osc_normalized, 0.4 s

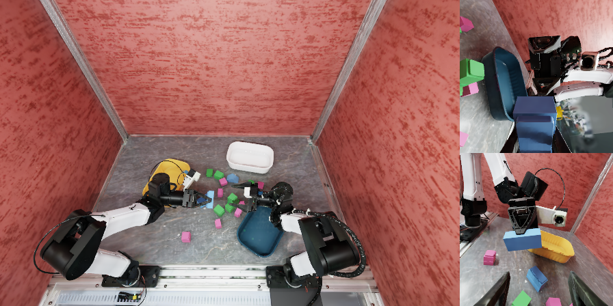R 245 -79 203, 13 99 0, 95 -12 30, 63. L 227 18 195, -2 -99 -13, -38 -11 92, 31. Camera -114 -64 906, 63 0 -78, 0 -100 0

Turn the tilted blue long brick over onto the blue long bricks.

[0.164, -0.186, 0.005, 0.012, 0.073, -0.179, -0.29, 0.044, 0.028, -0.036, 0.147, -0.053, -0.046, 1.00]
